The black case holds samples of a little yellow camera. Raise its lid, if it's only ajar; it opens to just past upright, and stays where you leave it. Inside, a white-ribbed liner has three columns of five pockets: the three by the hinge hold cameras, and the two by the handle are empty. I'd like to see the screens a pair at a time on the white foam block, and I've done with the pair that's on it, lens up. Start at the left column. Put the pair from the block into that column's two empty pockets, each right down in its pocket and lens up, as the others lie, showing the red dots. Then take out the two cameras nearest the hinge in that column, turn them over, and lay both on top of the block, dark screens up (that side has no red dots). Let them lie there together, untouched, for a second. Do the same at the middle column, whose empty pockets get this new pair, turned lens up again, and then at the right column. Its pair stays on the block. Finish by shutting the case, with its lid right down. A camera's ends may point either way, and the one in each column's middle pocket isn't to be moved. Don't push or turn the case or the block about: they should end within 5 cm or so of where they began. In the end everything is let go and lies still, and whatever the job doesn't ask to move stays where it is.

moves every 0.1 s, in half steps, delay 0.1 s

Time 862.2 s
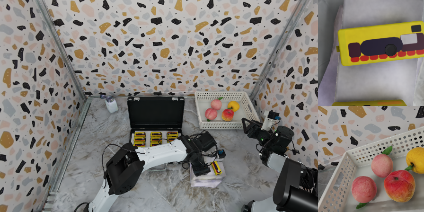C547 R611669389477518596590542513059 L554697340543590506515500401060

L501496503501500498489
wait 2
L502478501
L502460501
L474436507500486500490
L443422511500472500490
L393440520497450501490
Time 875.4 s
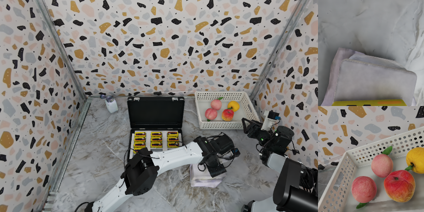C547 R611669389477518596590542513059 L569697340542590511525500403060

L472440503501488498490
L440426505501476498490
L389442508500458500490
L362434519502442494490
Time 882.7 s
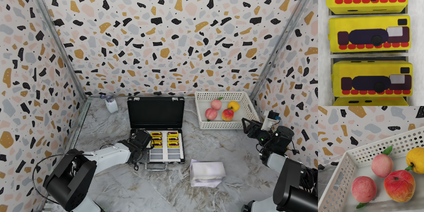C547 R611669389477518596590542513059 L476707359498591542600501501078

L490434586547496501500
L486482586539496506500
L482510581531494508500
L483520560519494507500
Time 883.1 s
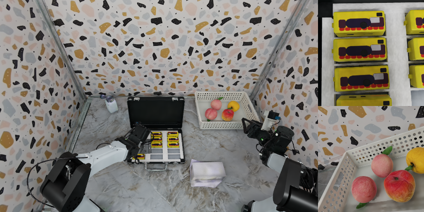C547 R611669389477518596590542513059 L477700370501582557600498500081

L484514547516496505500
L487496532514496504500
L488488523513496501500
L487486513511496502500
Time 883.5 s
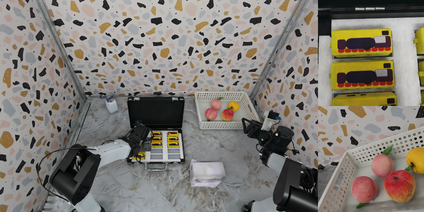C547 R611669389477518596590542513059 L477704375500580560600500500081

L485488509508494503500
L485492505507494504500
L483492504507494504500
L486494503505494503500
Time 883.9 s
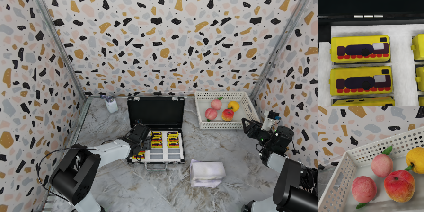C547 R611669389477518596590542513059 L477704377500579561600500500081

L489492502
L495490504
L499490502
L500492500
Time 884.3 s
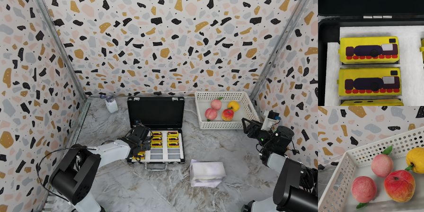C547 R611669389477518596590542513059 L475704377497578562600502503081

L502492501
L502494501
L503496499
hold
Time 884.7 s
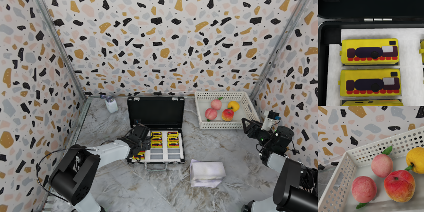C547 R611669389477518596590542513059 L475703377497578563600501503081

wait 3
L500506514
L501514529
L502524542
L505534548
L510536540
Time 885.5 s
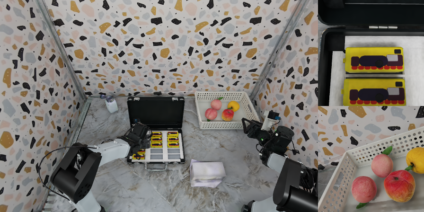C547 R611669389477518596590542513059 L474704380496577563600501505081

L511530531
L511522524
L510518521
L510514518
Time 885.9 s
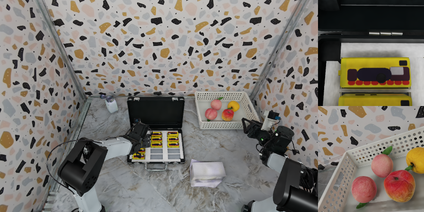C547 R611669389477518596590542513059 L474708383496577563600501505081

L509514515
L509512513
L509512513
L508512510
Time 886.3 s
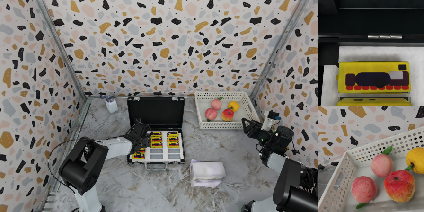C547 R611669389477518596590542513059 L475708384496577564600501505081

L508512510
L507512507
L504508505
L503502502500502500466
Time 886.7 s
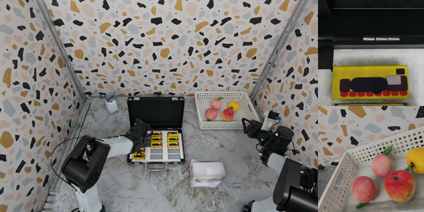C547 R611669389477518596590542513059 L475710385497578563600501503081

L501500503500500500466
L500500500500500500481
L500500500500500500489
L500500500500500500489
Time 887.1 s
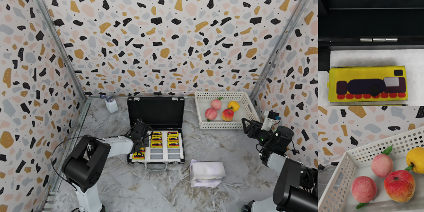C547 R611669389477518596590542514059 L476710385498578563600501503060

L498500499500500500489
R482500491502492501500
R466500483502484501500
R436498467504472500500 L500484500
R412490456509460501500 L500468500
R389486446511450502500 L500448500
R378486442513444501500 L499432497
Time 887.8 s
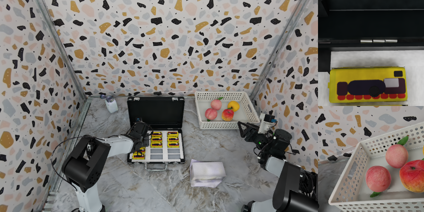C547 R603671384466517593587544523059 L476709385498578562600501503060

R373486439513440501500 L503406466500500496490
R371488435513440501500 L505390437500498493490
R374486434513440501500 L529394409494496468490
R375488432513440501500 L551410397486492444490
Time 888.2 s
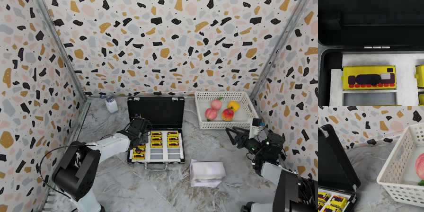C547 R584670375442512580576544548059 L476696382500577564600498503060

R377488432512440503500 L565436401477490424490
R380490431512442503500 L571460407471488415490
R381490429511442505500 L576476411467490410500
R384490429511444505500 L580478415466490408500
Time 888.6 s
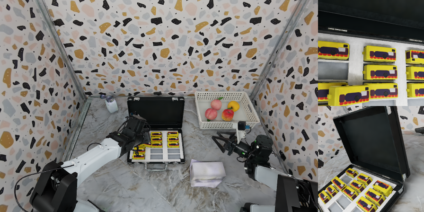C547 R565670365420508560557541571059 L485682372524575562593464507049

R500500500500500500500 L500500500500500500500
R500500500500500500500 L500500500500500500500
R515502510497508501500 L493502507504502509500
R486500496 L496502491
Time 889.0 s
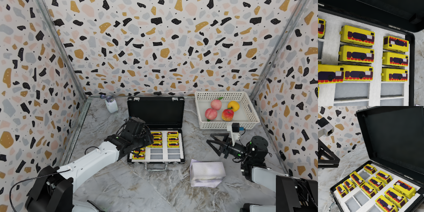C547 R559669361415506552550539577059 L490682368535574558586451511049

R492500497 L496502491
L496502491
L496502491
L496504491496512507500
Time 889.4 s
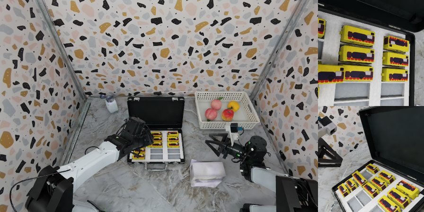C547 R558669361414506551549539578059 L490682368535574557586451511049

L494502494494524513500
L494504498490542527500
L497502505489558536500
L500510504486572545500
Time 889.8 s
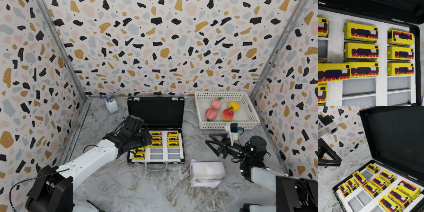C547 R557669361414506551548540578059 L488682368536577552590457502049

L494520494482580550500
L490526486478584553500
L487526483478586553500
L486526481476588553500
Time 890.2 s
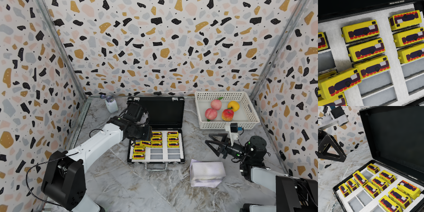C547 R557669361414506551548540578059 L488681372533587537593477472049

L482526479475588555500
L479524477475586555500
L476524475475586558500
L474524474475586558500
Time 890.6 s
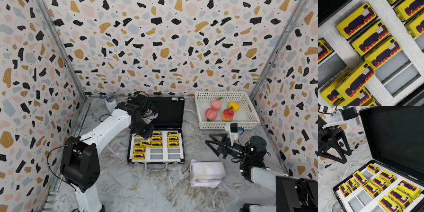C547 R557669361414506551548540578059 L486682375520596518576497435049

L472524477474586559500
L473526476472584558500
L469528478474580557500
L467530477474572552500
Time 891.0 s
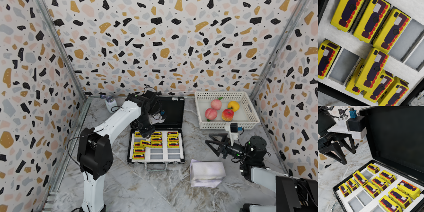C547 R557669361414506551548540578059 L486684376503600509548506413049

L466530479476566549500
L470530481479556544500
L474532486481550538500
L478536486483536530500
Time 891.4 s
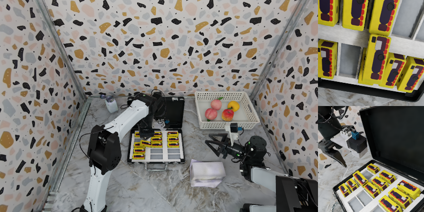C547 R557669361414506551548540578059 L483688376483599504516507402049

L481538488485526524500
L484530488489516517500
L488526485489510514500
L491522485488506511500
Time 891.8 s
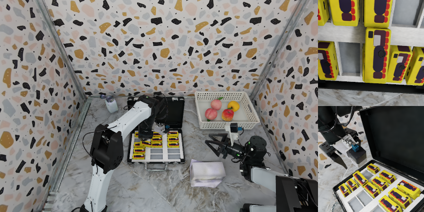C547 R557669361414506551548540578059 L481690376478597505507506400049

L495516485489504510500
L495518485490504508500
L495518485490504508500
L495516485490504508500
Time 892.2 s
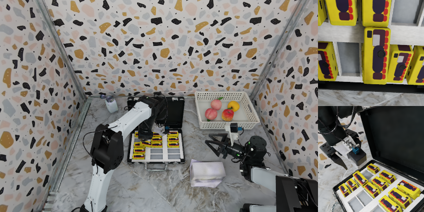C547 R557669361414506551548540578059 L481691376477597504505506400049

L494510487491502506500
L495506490492500505500
L497500493
L498496499
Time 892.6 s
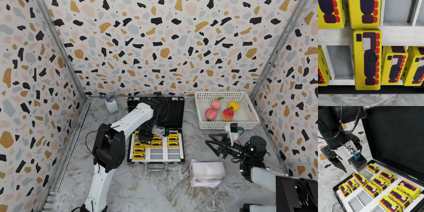C547 R557669361414506551548540578059 L481693374474596500504501400049

L501494503
L502494504
L502496504
L502498504
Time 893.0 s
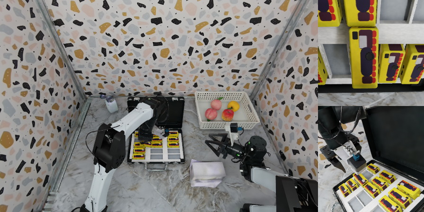C547 R557669361414506551548540578059 L481693374473596500504501400049

hold
hold
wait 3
L503518502502502497500
L504534505503504495500
